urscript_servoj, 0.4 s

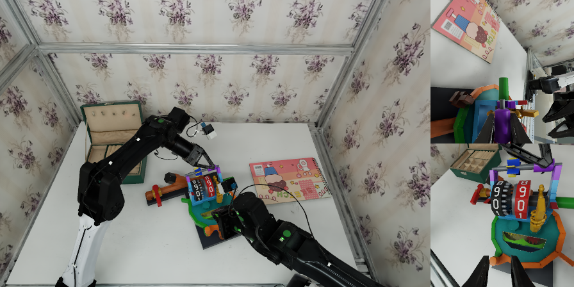R joints 46 54 39 -23 1 20, 211 -84 176, 57 56 -61, 52 -81 -26, 24. L joints -28 135 129 -66 58 13, 377 -59 177, -26 -82 -51, -65 -24 72, 16. Camera -113 -62 867, 65 -1 -76, 0 -100 2
servoj([0.7955, 0.9427, 0.6787, -0.4045, 0.0247, 0.3566]) # right
rq_move(187) # right
servoj([-0.4956, 2.3643, 2.2468, -1.1587, 1.0119, 0.2321]) # left
rq_move(208) # left

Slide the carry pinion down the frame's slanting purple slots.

servoj([-0.4967, 2.3465, 2.2342, -1.1507, 1.0009, 0.2357]) # left
rq_move(255) # left
